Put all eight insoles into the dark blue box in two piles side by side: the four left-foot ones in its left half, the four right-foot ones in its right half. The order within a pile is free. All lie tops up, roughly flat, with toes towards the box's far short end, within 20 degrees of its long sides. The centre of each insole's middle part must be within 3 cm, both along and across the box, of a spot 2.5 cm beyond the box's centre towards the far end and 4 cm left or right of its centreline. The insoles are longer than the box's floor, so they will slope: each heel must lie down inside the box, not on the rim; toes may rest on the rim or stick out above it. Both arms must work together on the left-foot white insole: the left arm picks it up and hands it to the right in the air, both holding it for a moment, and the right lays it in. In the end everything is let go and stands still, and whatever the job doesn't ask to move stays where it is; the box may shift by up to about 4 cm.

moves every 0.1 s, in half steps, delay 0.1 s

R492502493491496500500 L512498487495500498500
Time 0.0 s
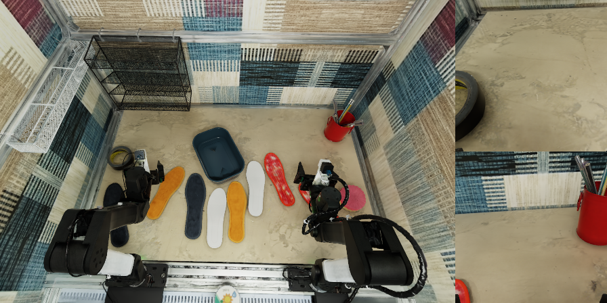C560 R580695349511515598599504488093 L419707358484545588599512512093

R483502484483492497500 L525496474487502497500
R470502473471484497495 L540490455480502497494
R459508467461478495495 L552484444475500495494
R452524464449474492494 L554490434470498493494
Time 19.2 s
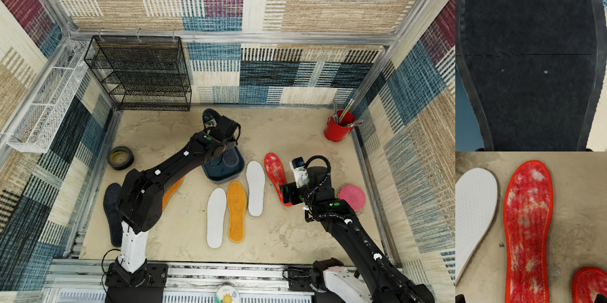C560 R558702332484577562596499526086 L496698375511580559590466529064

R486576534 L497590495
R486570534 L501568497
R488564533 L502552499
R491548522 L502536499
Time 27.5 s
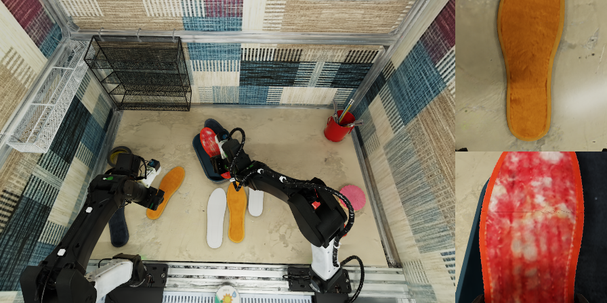C560 R489706364453565560587521545058 L432699321511597521591498459087

R446428530519494524500
R452426529519496524500
R457424526519496524500
R464424525518496522500
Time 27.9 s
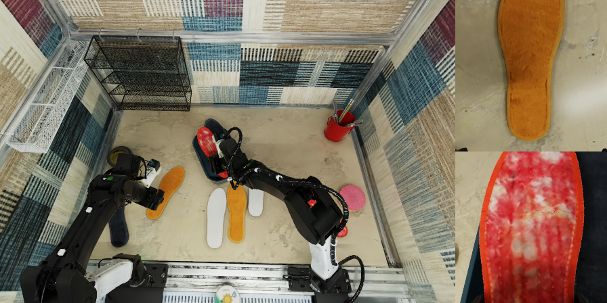C560 R486707364452565560586521546058 L432699321511597521591498459087

R464424525518496522500
R464424525518496522500
R464424525518496522500
R469432523517498520500
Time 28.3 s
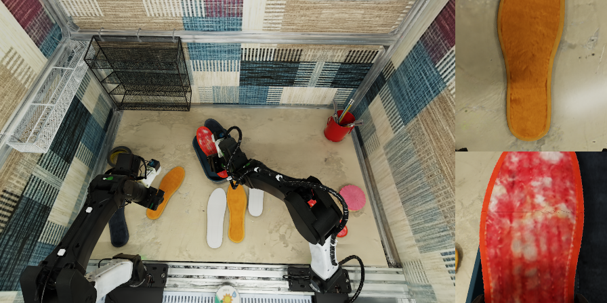C560 R485705365451563560586523546058 L432699321511597521591498459087

R475446517515498517500
R484460513514498513500
R490468512511500508500
R496476509507500505500
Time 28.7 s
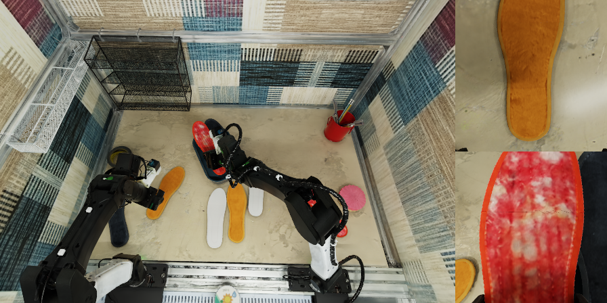C560 R482700367446558562584526549058 L432699321511597521591498459087

R498484505
R501490502
R503494501
R503494501
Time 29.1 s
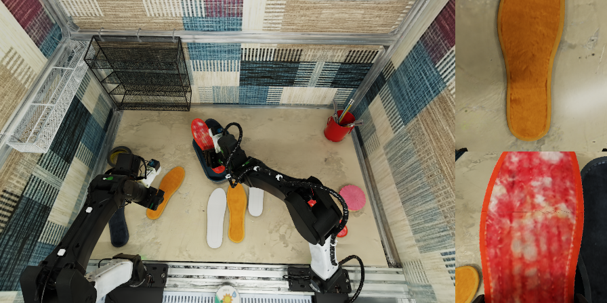C560 R481698368445555563583526549058 L432699321511597521591498460087

R503496501
R503496501
R503496501
R502496499
R503496501
R502496499
R502496499
R503496501
R502496499
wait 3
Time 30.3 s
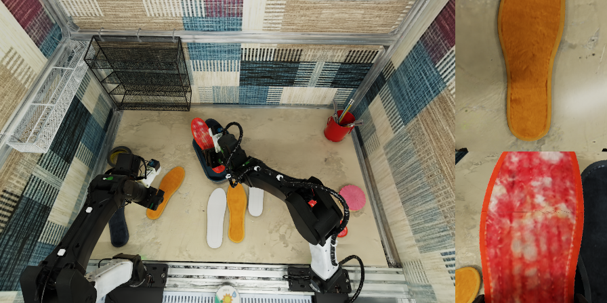C560 R481697368445555563583526549058 L432699321511597521591498460087

R502504499
R502504499
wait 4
R500514500 L502518508
R501526502 L503536514500502500500
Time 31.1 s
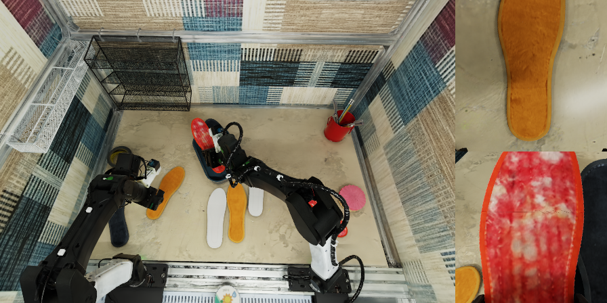C560 R481698368445555563583526549058 L432699321511597521591498460087

R501546502 L506562521
R501564502 L506588521
R502582499 L508598521495504503500
R501594497 L508590525
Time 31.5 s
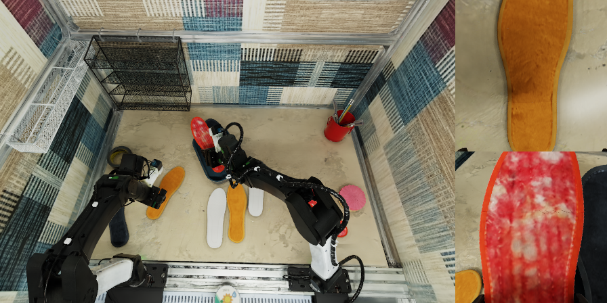C560 R481697368444553564583526550058 L432706324511597521592498460087

R500588496 L509564522
R502578495 L509556518
R503568496 L509552513
R503566496 L507554505
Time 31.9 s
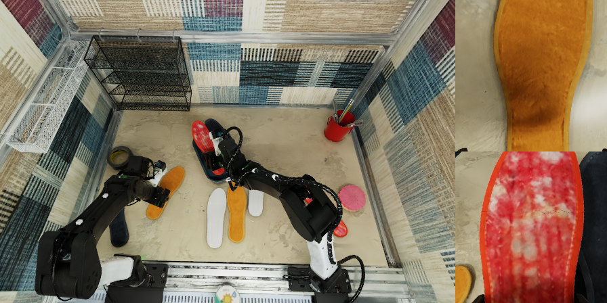C560 R481703368445553564583526550058 L433715328511597522591499459087

R504568495 L507552501
R504568494495500496500 L508546498
R505566493495500496500 L509542495
R505562493495500496500 L506538490496504500500
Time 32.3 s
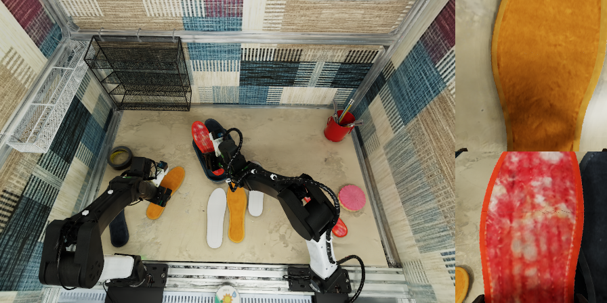C560 R481705369444552565582527550058 L433720330511597523591500460087

R505560493494500496500 L505536488494504501500
R505558493493500495500 L505538488494504501500
R505558493493500495500 L506536486494504501500
R507552492493500495514 L505536484494504501500
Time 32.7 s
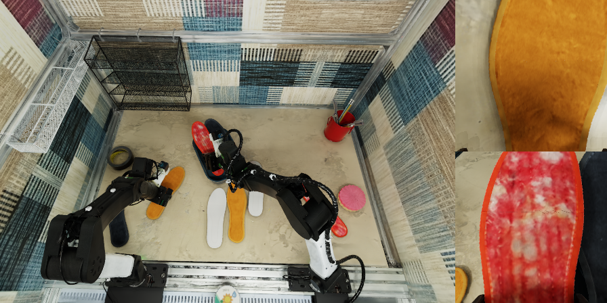C560 R480707369444552565582527550058 L433722332511596524591500459087

R505532493495500496512 L504534482494504501500
R500504500500500500508 L504530482492504502500
R497490504 L505528479491504500500
R499492503 L505526479491504500500
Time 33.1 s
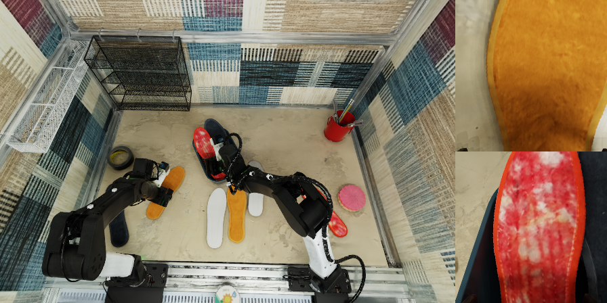C560 R481713367445555563583526549069 L433724332511596524591500459087

R498494501 L506524481492504502500
R500496500 L505524479492504502500
L505524479491504500500
L502520481493502499500
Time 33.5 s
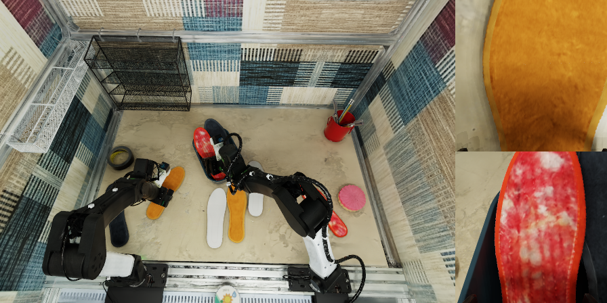C560 R481713368445554563583526549069 L434724331511597524591500459087

L501512488
L502506495
L502506495
L502506495
L502506495
L502506495
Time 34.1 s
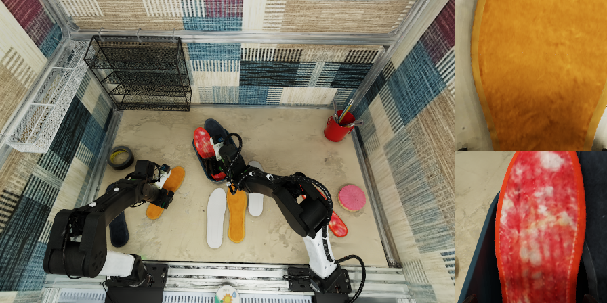C560 R481713368445554563583526549069 L434726330511597522591499459087

R504480495 L501506493498502501494
R507462492 L501506493498502501494
R514434484 L499506494496502502488
R520406478 L498506492496500502488
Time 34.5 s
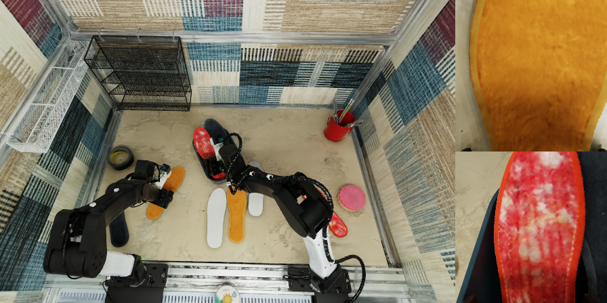C560 R482712367445555563583526549069 L434726330512597523591499459080

R520410478 L498506492496500502488
R535424471499500498500 L497506490495500503488
R550448461495500494500 L497506490495500503488
R545476466494500492500 L497506490495500503488
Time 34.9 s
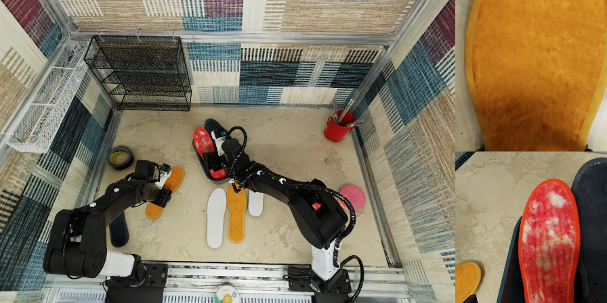C560 R484697364444552565583527550069 L434726331512596523591499458064

R556482465495500491500 L497504490495500503488
R562488464495498491500 L497504490495500503488
R577498454495498489500 L497504490495500503494
R580494455497496490500 L497504490495500503494
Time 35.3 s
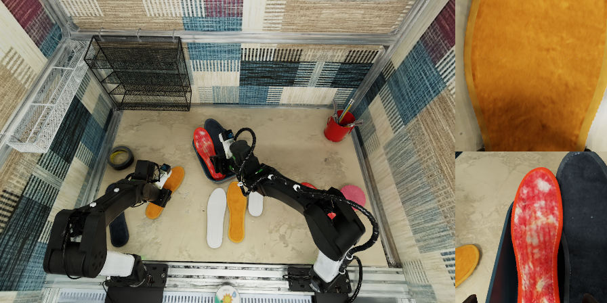C560 R493694359447556564584525548069 L434726331512596523591499458062

R577496454498496492507 L497504490495500503494
R575500453498494492507 L497504490495500503504
R572504452497494490508 L501490493498500501500
R572504452497494490500 L504476494502498499500
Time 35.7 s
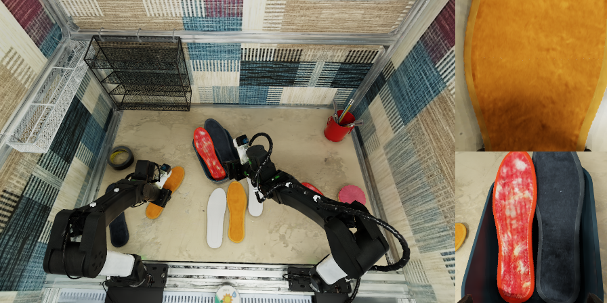C560 R506694353450559563585522547076 L434726331512596523591499458062

R572502452497494490506 L509448500510496497500
R572504452497494490500 L514420506518494495500
R549504464498494492500 L512422514518494495500
R541508466496494493500 L515412524523490493500
